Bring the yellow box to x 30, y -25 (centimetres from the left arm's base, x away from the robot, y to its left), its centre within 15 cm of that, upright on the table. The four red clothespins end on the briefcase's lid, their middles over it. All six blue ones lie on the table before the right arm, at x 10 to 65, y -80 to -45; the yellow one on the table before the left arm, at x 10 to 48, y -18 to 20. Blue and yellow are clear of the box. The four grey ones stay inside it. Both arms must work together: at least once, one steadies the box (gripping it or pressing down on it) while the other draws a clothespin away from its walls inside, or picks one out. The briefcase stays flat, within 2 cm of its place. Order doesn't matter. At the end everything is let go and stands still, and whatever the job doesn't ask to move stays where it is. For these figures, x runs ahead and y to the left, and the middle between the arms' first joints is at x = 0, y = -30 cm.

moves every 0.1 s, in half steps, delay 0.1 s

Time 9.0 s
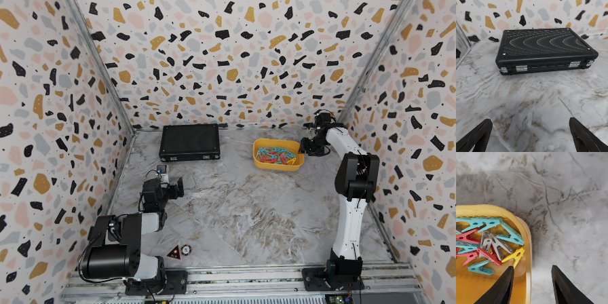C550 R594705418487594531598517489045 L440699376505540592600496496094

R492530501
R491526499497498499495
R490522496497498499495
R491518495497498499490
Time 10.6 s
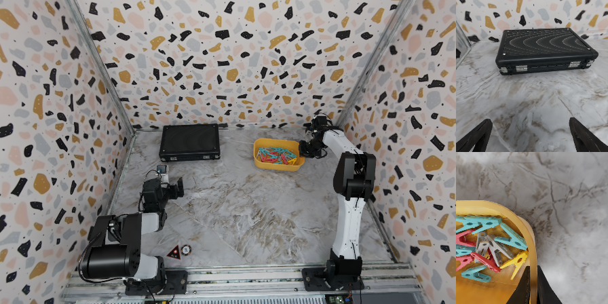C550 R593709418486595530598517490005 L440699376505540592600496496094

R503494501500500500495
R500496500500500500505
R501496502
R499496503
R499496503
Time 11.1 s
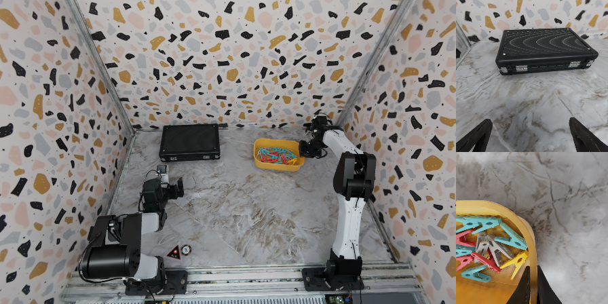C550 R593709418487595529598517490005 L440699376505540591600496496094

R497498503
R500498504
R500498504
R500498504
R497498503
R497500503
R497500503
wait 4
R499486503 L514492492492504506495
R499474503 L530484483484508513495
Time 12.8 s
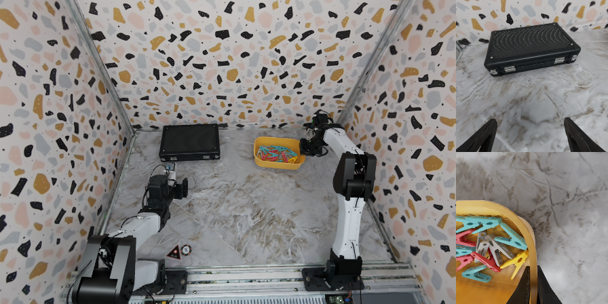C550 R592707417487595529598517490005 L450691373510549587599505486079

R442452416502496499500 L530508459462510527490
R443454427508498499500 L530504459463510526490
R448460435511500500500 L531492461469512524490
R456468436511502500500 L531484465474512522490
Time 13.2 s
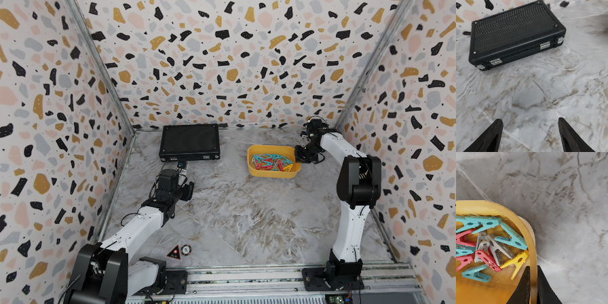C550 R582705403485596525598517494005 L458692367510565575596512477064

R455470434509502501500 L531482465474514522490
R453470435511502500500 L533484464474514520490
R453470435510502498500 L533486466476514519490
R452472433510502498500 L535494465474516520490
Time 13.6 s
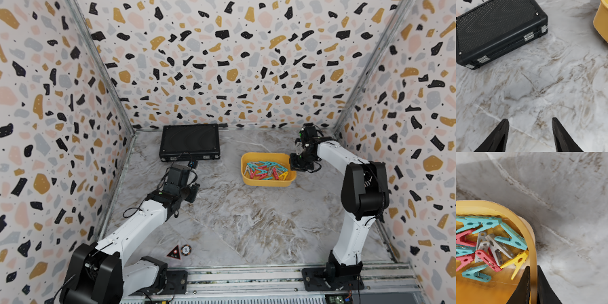C550 R574704391484596525599517497005 L465689363511574567593517466049

R454472433508504499500 L536502463472516521490
R458476433509504501500 L535500465473516518490
R458478431509504501500 L535496465475518517490
R458480431509506501500 L537496465474518515490
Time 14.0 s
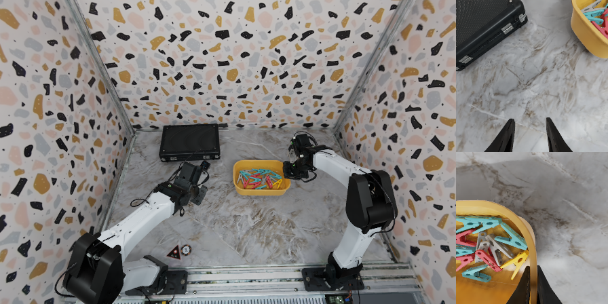C550 R564703379484595525599517500005 L473689357511583554586519453032

R458482433508506499500 L537496465476518515490
R457482434508506499500 L540498466476518515490
R458484431506506499500 L541498463475520513490
R462486431506506499500 L539496464474520511492
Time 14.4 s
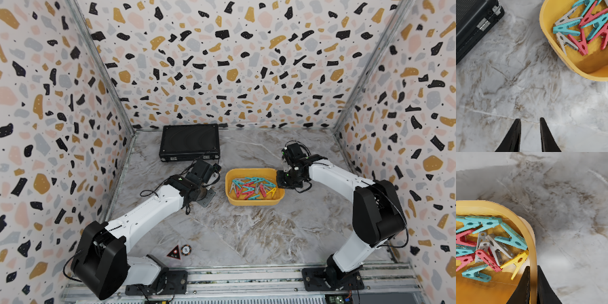C550 R555703367484595525599516502005 L481689353511590543579518442018

R462486431507506501500 L541496463473522509500
R462488431507506501500 L544496460473524509500
R463488433509508501500 L546498459473524509500
R464502437509508501500 L554498453469528509500
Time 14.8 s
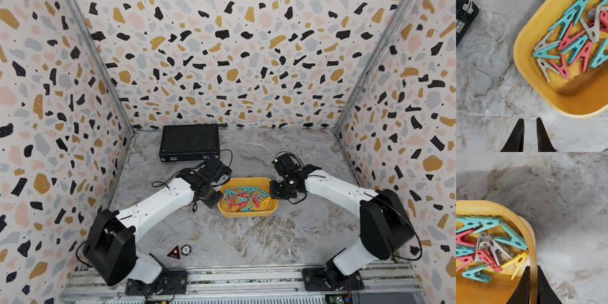C550 R547703355483595525598517505005 L488689349511594531572514432016

R468514440507508501500 L559498449465532509500
R484530463506508499500 L564508447463534505500
R498532486509510501500 L557516445465534504500
R507522506512510502500 L538518451471526504500
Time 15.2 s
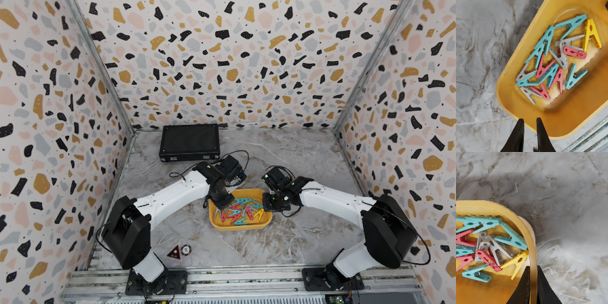C550 R543708348482596523598517505005 L499691343512598515560505420016

R507514510511508500500 L524524464477518503500
R507508512509508501500 L514524477485512500500
R509510507506506499500 L510526483489508500500
R512512503506506498500 L509524485491506499500
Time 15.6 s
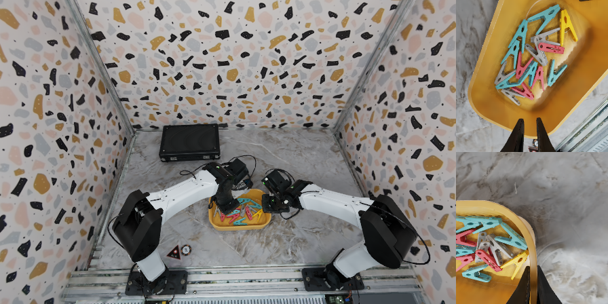C550 R542709349481595526598518505005 L501695341513599509556500417016

R513512501503506497500 L505528485492506501500
R513508501503506497500 L503528488494504501500
R512506502503506497500 L502528488494504502500
R512506502505506496500 L502526488494504502500
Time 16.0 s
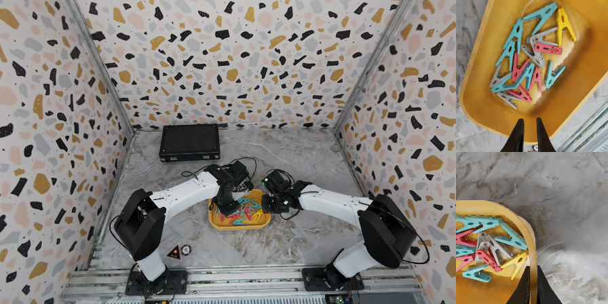C550 R542710349481595526598518505005 L501697341513599508555500417016

R512506502503506497500 L502526490494504502500
R512506502503506497500 L501526491494504502500
R512504497 L500520489494504502500
R511504495 L500514489494504501500
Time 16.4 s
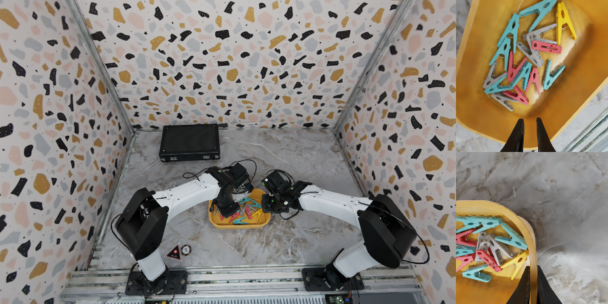C550 R542710350481594528598519503005 L501700341513599508555500416016

R511504495 L500510489
R511504495 L500510489494502502500
R509504496 L497508488494502502500
R509504496 L497508488494502502500
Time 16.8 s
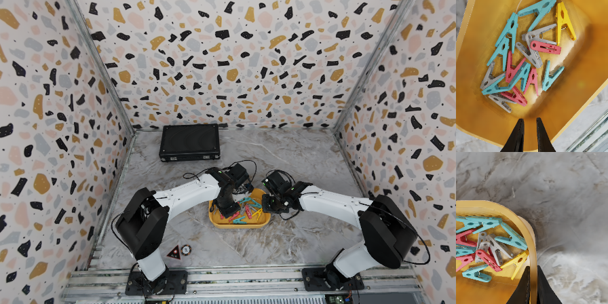C550 R542710350481594528598519502005 L502700341513599508554499416016

R509504496 L497508488494502502500
R509504496 L498506490
R509504496 L497504493
R509504496 L496502495
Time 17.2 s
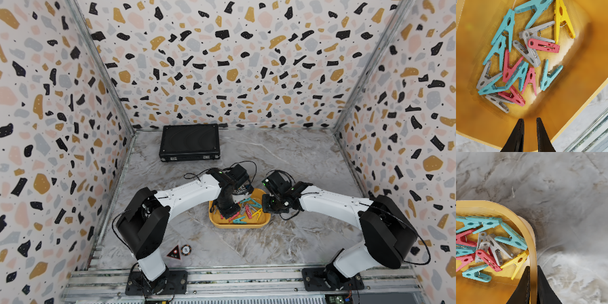C550 R542710350481594529598519502005 L502701340513599506554498416016

R507504497 L497502497
R507504497
R507504497
R507504497
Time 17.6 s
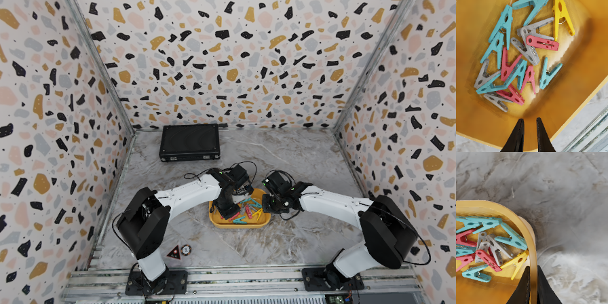C550 R543710350482594529598519502005 L502701339512599505554498416016

R506502498
R504502498 L498522496493502505500
R504502498 L498544490486502508500
R504502498 L500562489483502512500
R504502498 L501560493484500509500
R504502498 L506540498491500504500
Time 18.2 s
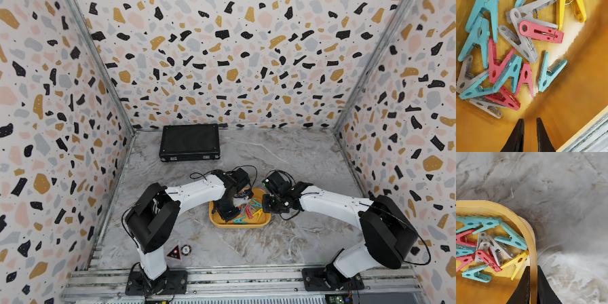C550 R543710350482594529598518501005 L501711337505600495553493416016

L510530502494500501500
L510524504
L509522505497500499500
L509520505497500499500
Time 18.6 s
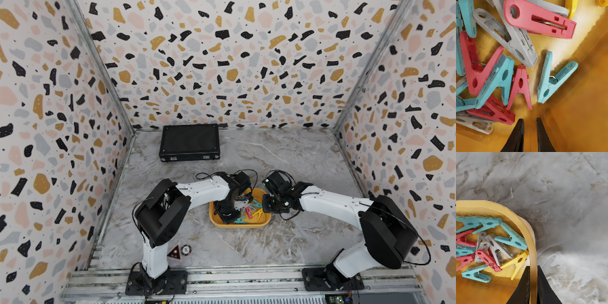C550 R543710350482594529598518501005 L501715337504600492553491416016

L506518504
L506516504497500499500
L506512504
L505514502498500501500
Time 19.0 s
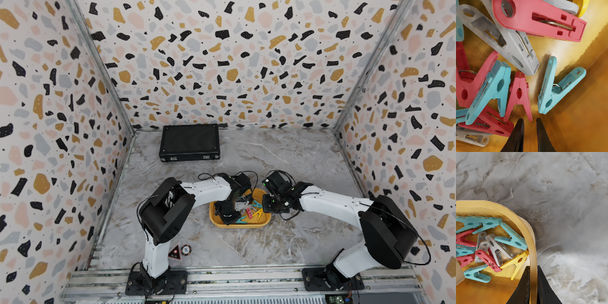C550 R543710350482594529598518502005 L502718337503600491553491416016

L505516502
L505512502498498501500
L503512503
L502512499
L502512499496498502495
L503512501496498502495
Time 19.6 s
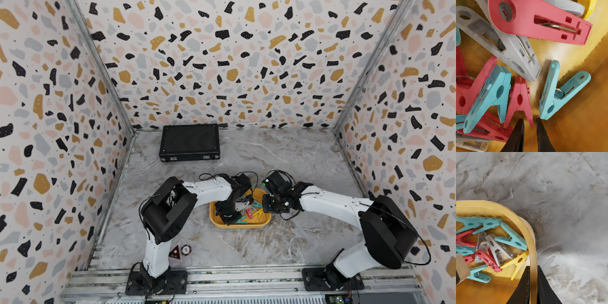C550 R543710350483594529598518502005 L502719337503600491553490416013

L502512499496498502493
L502512499496500502494
L501512497498500501495
L501512497
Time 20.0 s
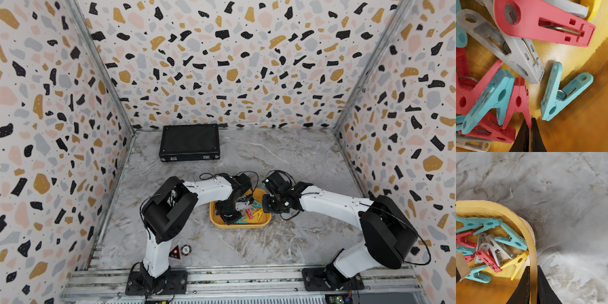C550 R543710350483594529598518502005 L502719337503600491553491416002

L501512497
L501512497
L501512497
L501512497
L501512497
L501512497
L501512497
L501512497
L501512497
L501512497
L501512497
L499498498
L500484500
L499454503
L499426509
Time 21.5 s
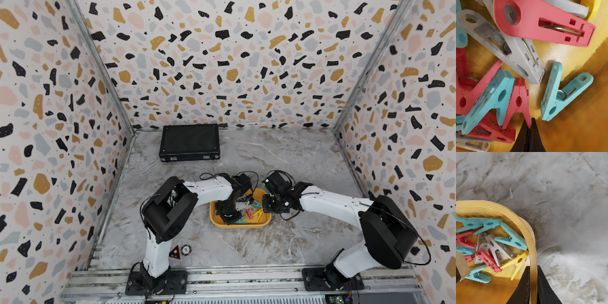C550 R543710350483594529598518502005 L502718337502599490553490416002

L503422512
L500408511507492495500
L496396506511484495500
L497378508517478493500
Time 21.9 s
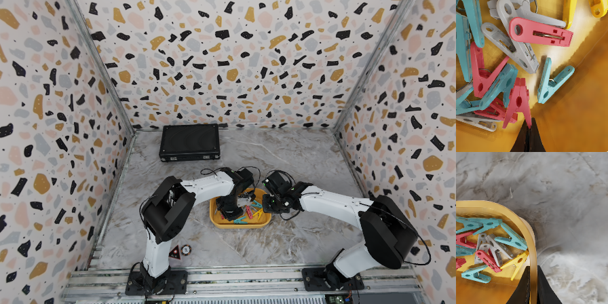C550 R543710350483594529598518502005 L502710338501599489554490416002

L500396511518482492500
L490414537521476493500
L477430558522470495500
L478434566524468494500
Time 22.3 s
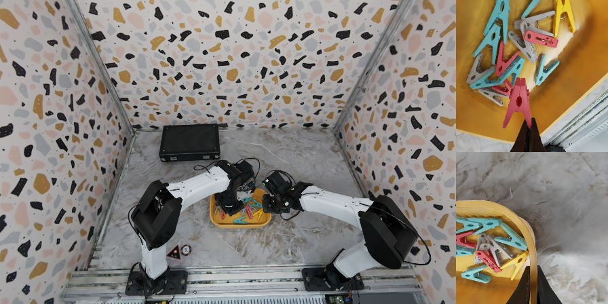C550 R543710350483594529598518502005 L502699340506600494561492421002

L473442585527466491500
L473450594528468490500
L472454603528470490500
L483458588527476491500
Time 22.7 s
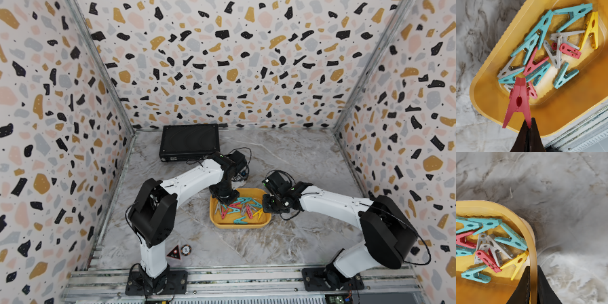C550 R543710350483594529598518502005 L497696351508600502572496431002

L486464591528478488500
L483474594526476489500
L478476607526472489500
L483474594524476490500
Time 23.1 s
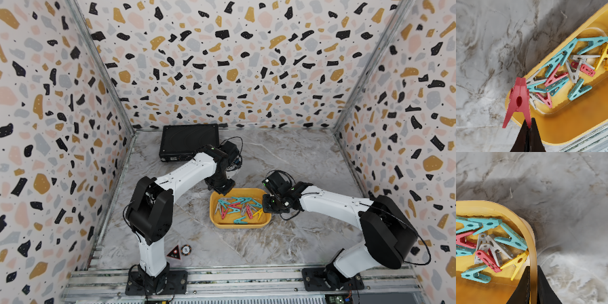C550 R543710350483594529598518502005 L494694363511599511580498440002

L486472595526476489500
L485470598526476489500
L480468613527472486500
L484470596526476489500
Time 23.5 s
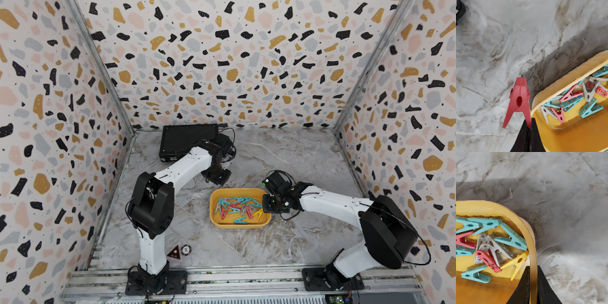C550 R543710350483594529598518502005 L491694375514597519586498449002

L484470596525476487500
L483470598527476486500
L481468614528472484500
L481470597525476487500
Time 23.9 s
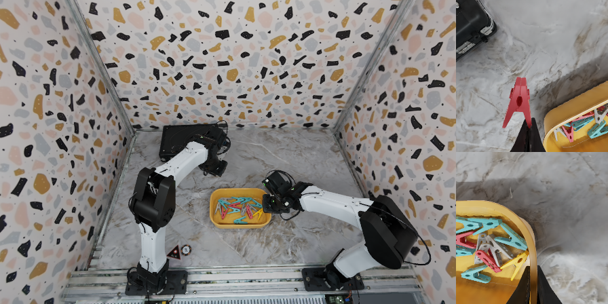C550 R543710350483594529598518502005 L488695385515596525590498456002

R499502498500498500537 L483468598526476485500
R499502498500498500537 L484468600525476483500
R493496503500498504521 L481468614528474479500
R477484516505498511500 L481468599525476483500
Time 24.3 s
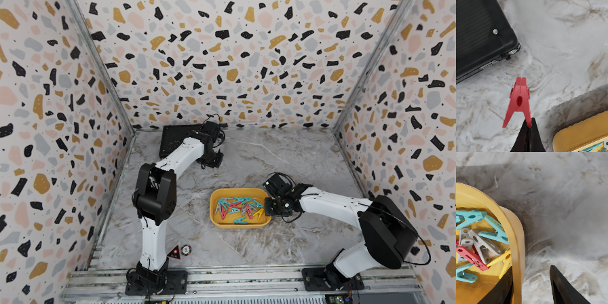C550 R547713347488596526599512501041 L484695396517593533594495466002

R473482518505498513500 L482470597525478483500
R470482517505498513500 L486468599526478480500
R474484515505498511500 L483468614529476477500
R481488512504500509500 L482468597524478481500
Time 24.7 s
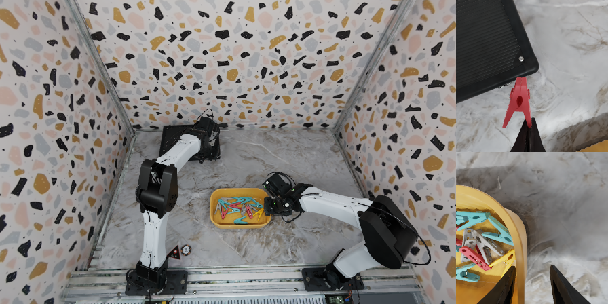C550 R545711348485595528599515502041 L482697408519590540596491475002

R492482501 L481468597524478481500
R501476493 L483466603526478478500
R506464489 L481466614529476477500
R508466488 L480466596526478480500
